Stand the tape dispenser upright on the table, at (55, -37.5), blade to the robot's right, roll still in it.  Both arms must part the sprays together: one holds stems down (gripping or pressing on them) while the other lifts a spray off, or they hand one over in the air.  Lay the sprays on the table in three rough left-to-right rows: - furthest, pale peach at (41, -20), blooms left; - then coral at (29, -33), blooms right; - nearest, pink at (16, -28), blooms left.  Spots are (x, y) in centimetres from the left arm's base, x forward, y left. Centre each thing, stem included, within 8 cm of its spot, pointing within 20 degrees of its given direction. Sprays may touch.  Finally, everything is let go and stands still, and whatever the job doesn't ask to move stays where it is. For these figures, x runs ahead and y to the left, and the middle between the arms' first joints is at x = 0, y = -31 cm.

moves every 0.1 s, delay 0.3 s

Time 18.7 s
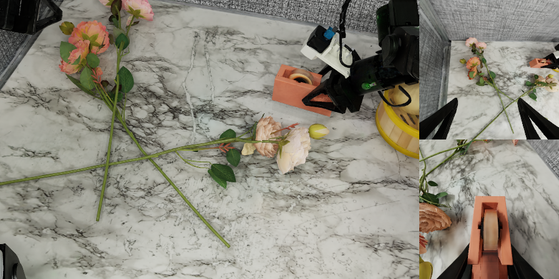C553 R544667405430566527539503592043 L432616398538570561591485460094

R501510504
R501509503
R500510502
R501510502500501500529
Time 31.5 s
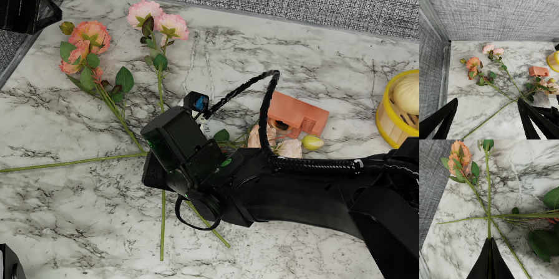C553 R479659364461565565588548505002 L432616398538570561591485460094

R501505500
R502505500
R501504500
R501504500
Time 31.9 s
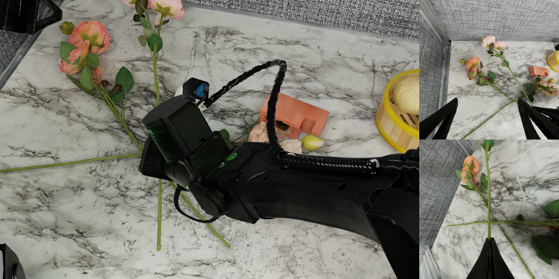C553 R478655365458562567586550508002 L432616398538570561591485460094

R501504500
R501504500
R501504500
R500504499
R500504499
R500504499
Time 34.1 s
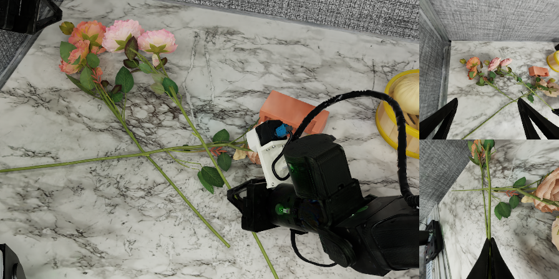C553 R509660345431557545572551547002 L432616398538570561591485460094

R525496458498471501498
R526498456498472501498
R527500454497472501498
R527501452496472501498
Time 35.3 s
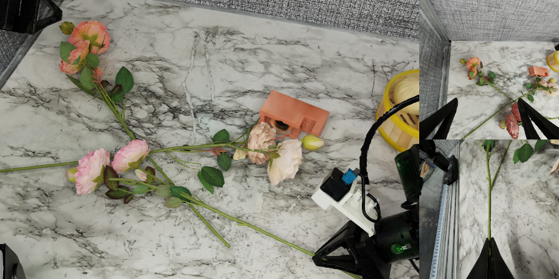C553 R539666320424566498538546580002 L432616398538570561591485460094

R499498487495495507498
R497499490495497506498
R496501491495498506498
R496501492495499505498
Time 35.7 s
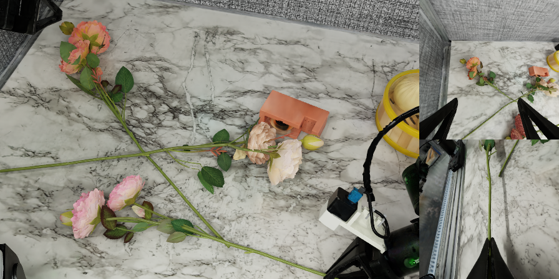C553 R541669315425565491530546584002 L432616398538570561591485460094

R496501491494500505498
R496503490493500504498
R497504489493500504498
R497504488492501504498
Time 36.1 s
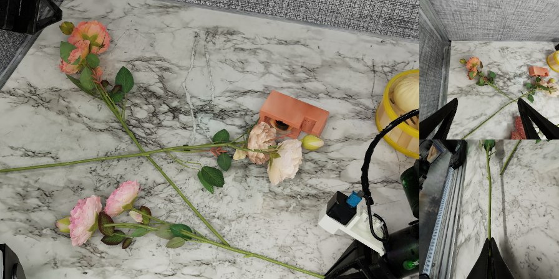C553 R541670316424564491528545585002 L432616398538570561591485460094

R498501488492501503498
R498499488492501503498
R498498488492501502498
R498498488491501502498
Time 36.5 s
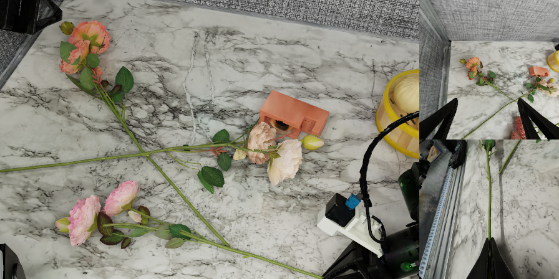C553 R541672316423563491527545585002 L432616398538570561591485460094

R498498488491501502498
R499498488492501502498
R499498490493501502498
R499498492495500502498
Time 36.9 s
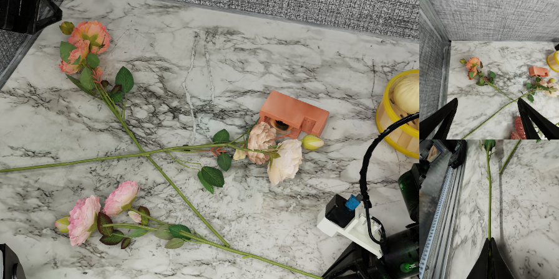C553 R541672316423563491527546585002 L432616398538570561591485460094

R499498495497500501498
R499498498
hold
hold
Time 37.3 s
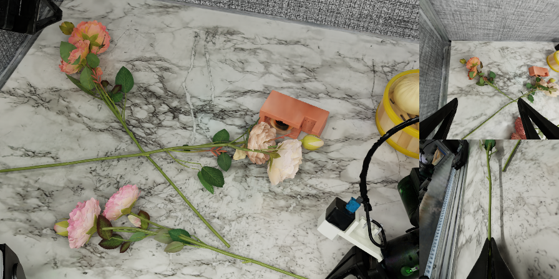C553 R540672314422561488526551582002 L432616398538570561591485460094

hold
hold
hold
R500499501501500500529
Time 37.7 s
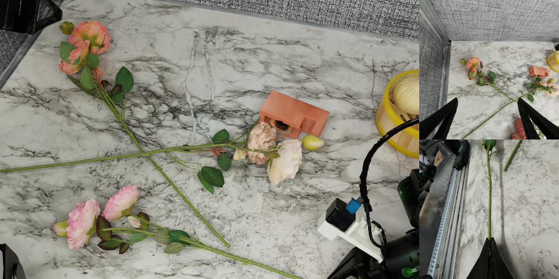C553 R540672313422561487526552581002 L432616398538570561591485460094

R500500501501500500529
R500500502501500500519
R500500502
hold
hold
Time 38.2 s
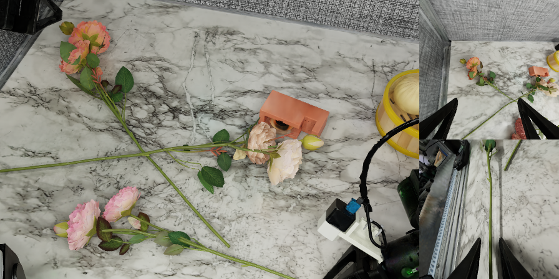C553 R540672313422561487526552581029 L432616398538570561591485460094

R503492505 L505507496498505501460
R506485509 L511513492497510503460
R509475514 L518522487495516505460
R511469519 L523530482493520506477
R505467518 L528539478491524507487
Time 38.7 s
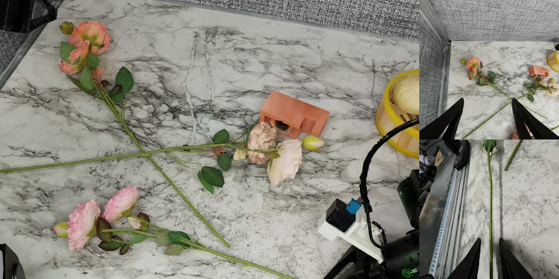C553 R541671313422560486526553581029 L432616398538570560590486459055

R499469515501499498500 L529544475490526508500
R485477513501501494500 L529545474490527509500
R474482514502503490500 L529544473491528509500
R466487516503506486500 L527543473492527510500
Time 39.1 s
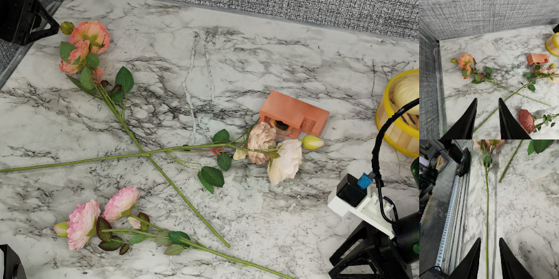C553 R543663320421560489527551582029 L439623394544575549581491442032

R466489525505510483500 L524543473492527511500
R467491532506514481500 L521543474492526512500
R467492535506516480500 L519542475492526512500
R467492535506517479500 L517542475491526513500
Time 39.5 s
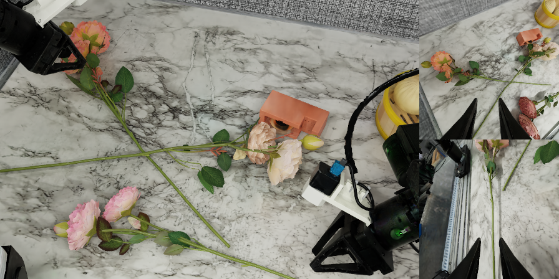C553 R533659320429569487531547582029 L448634387548582533563494422032

R467492535506518479500 L515541475490526513500
R467496534504519478500 L513539476489526513500
R469500531502519477500 L511538476489526513500
R470502529501520478500 L509537477489526513500
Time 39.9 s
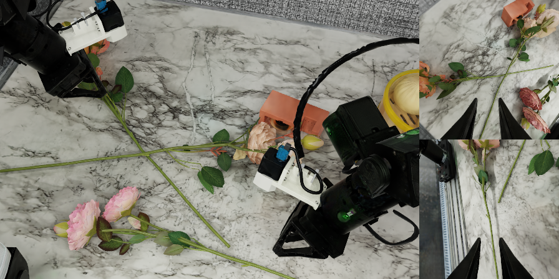C553 R521656326444582495546536581029 L455644383544588517541497409032

R472502528501520479500 L508535479490526513500
R477507524502518481500 L505535483492519510500
R482510521503516484500 L502533486494513507500
R488512516503513487500 L498530488495507504500
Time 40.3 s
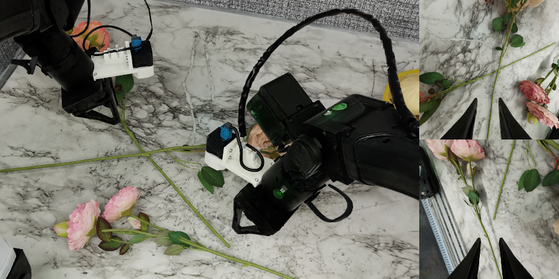C553 R508656334462592502563525574029 L460655378536593500516494402032

R494509514503510491500 L497525488495505503500
R496509513503507494500 L498519489495503503500
R497509511504505497500 L499512490496502502500
R495510511504504499500 L499509489496502502500
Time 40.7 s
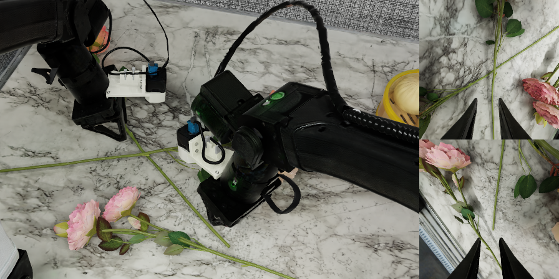C553 R502659337475597504573516566029 L461662377531595495507492401032

R494511510504502500500 L498509488495502502500
R494513509504502500500 L498508488494501502500
R495515508503501499500 L498508488494501502500
R495516507503501499500 L498507488494501501500
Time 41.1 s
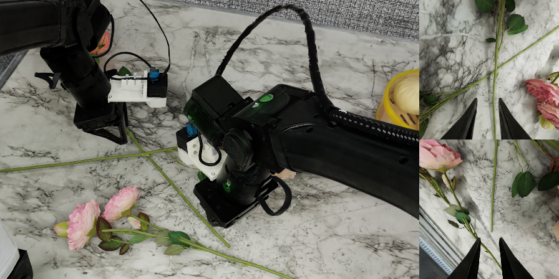C553 R502661337477597506576514564029 L461664377531595496506494400032

R495514507503501499500 L498506489495501501500
R495511507503501500500 L499504492496501501500
R496508507503501500500 L499501496
R496507507503501500500
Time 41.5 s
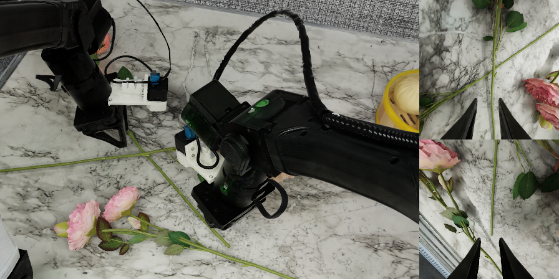C553 R502664337478597506576513564029 L460665375530595493505491401032

R497507507
R497507506 L500499502
R498506505 L500499502
R498504503 L500499503
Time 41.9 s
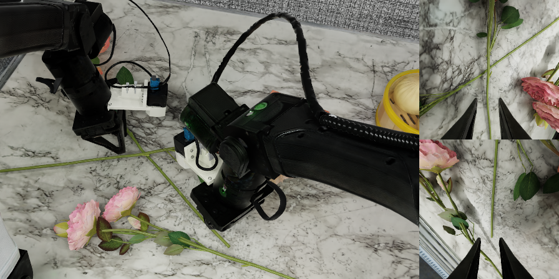C553 R502664338478597506576513564029 L460666374529595490505488401032

R499501503 L501499502
L500499502
L500499502
L500499502
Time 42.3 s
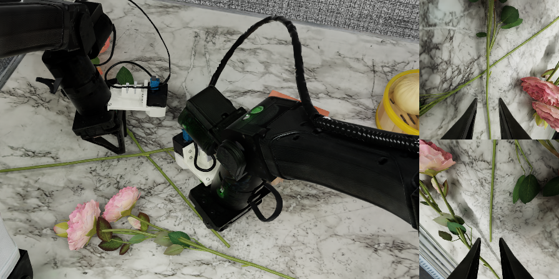C553 R501666339478597508576512564029 L460666374529595490504488401032

L500499502
L501499502
R499506500 L501507501
R498513500 L502514500
R498521499 L502523499
R498526498 L502530495500501500500
R497523499 L502529495
R495517501 L503525497
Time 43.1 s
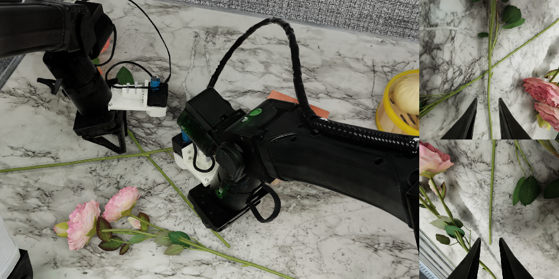C553 R501669339478597508576512563029 L460668374529595491504489401032

R495511502 L503518500
R496508501 L502514500
R497508501 L501512500
R497510501 L500511498
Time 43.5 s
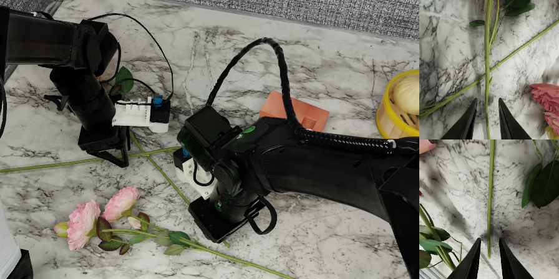C553 R501676339479598507577512563029 L461675373529595489503488401032

R497510500 L500510497
R497509500 L500510496
R497509500 L500510496
R497509501 L500510496
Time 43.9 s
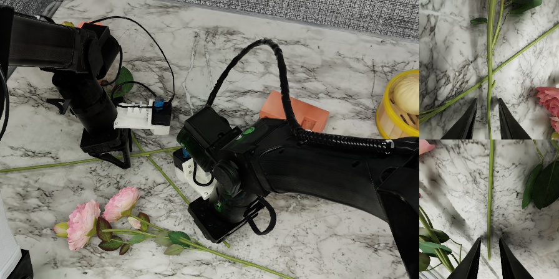C553 R501676339479598508577512563029 L461676373529595490503489401032

R497510500501499501470 L500510496499500500468
R498510500501499501470 L500510496499500500468
R498509498500499501489 L499509492497500500488
R498508497 L499508490497500500500
R498508497 L499508490497500500500
R498508497 L499508490496500500500
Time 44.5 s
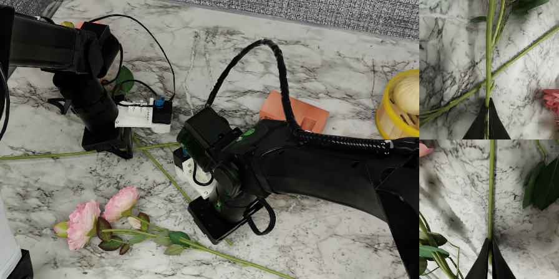C553 R501676340479597509577510563004 L461677375530595493503492400003

R498503497 L498495489496500500499
R498498497 L498483488496500500499
R498498497 L499473488496499500499
R498498497 L500464489496498500499
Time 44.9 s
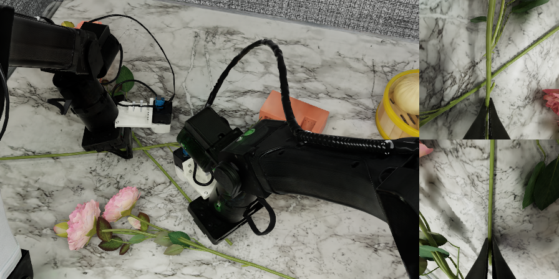C553 R501676340479597509577510563004 L461677375530595494503493400002

R498498497 L503455498500495500499
R498499497 L507449506503491499499
R498498497 L512450511503486499499
R498499497 L513454511502483499499
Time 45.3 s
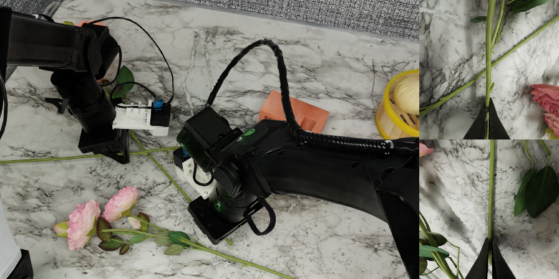C553 R501676340479597509577510563004 L461673372528595488504487401002

R498498497 L511464508501485499499
R498498497 L510468507501485499499
R498498497 L509469508502485499499
R499499497 L510468511503485498499
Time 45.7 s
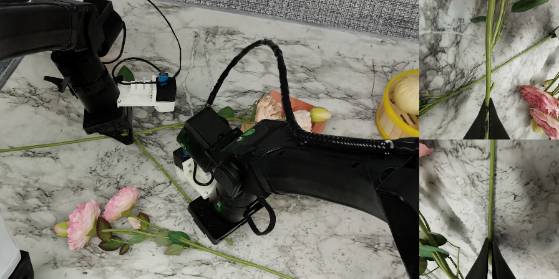C553 R501676340479597509577510563004 L464664375529596493515488402002

R499499497 L509470511504487498499
R499499498 L508472511504488498499
R499499498 L508473510504489498499
R499499498 L508473511505490498499
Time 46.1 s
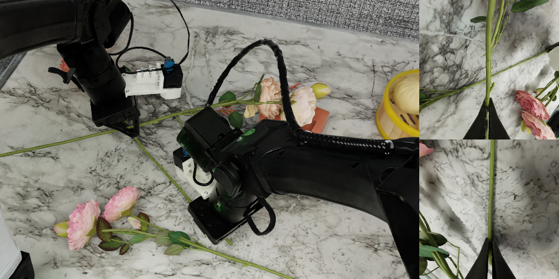C553 R501676340479597509577510563004 L466661376528596494527486405002

R499499498 L508474511505490498499
R499499498 L508475511505490498499
R499499498 L508475510505491498499
R499499498 L506477509505494498499
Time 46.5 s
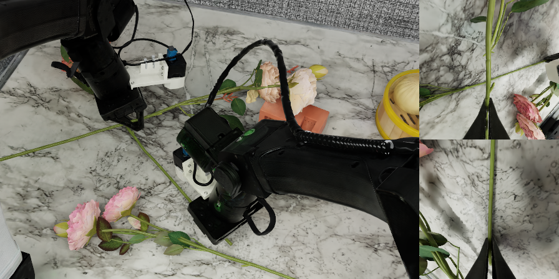C553 R501676340479597509577510563004 L468659378528596496536486408002

R499499498 L504479508505496498499
L503480507505497498499
L503480506505498497499
R502499500 L503480507506499497499
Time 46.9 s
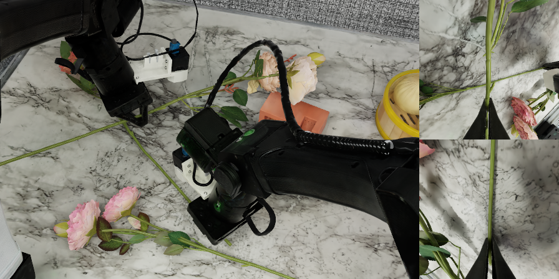C553 R500676339478597509577511563004 L469657379528596498541486410002

R502499501 L503482506506499498499
R502499501 L502485504504499498499
R502499501 L501492502
R502499501
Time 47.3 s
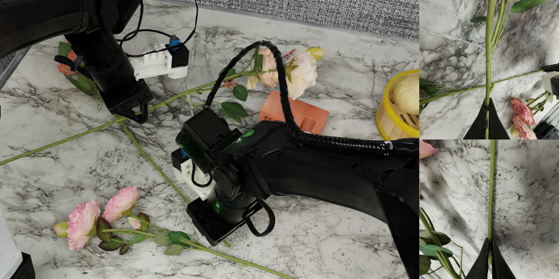C553 R500676339478597509576512563004 L470655380529596500542488410002

R502499501 L500502499
R502499501 L500502499
R502499501 L501502499
L501502499
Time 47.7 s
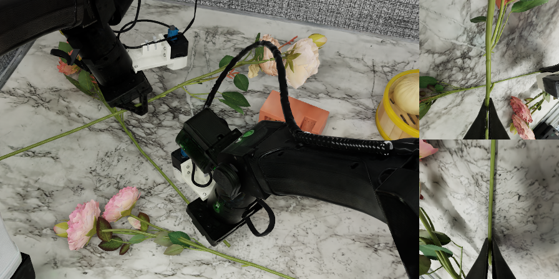C553 R500676339478597509576512564004 L470652380529596502543489410002

L501502499
L501502499
L501502499
L500502499
L500502499
R501497501 L501501501499495500499
R501495501 L501499503499490500499
R501495501500500500527 L502498506499484500499
R500495501500500500527 L502496508499480501499
R501486502500500500519 L501495510500476502499
R501479504 L500494512501473503499
R502466506 L499492513502471503499
